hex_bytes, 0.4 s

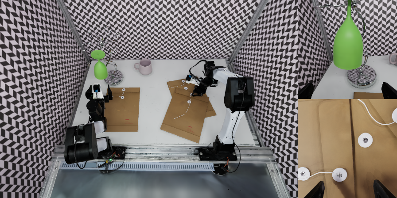R 293 854 596, -33 93 14, 42 2 90, 68. L -303 706 532, -12 -5 99, 98 15 13, 94. Camera 895, -2 85 53, 100 2 0

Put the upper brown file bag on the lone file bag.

7FD7FA7FF7F77F78064708087FE809800800800000
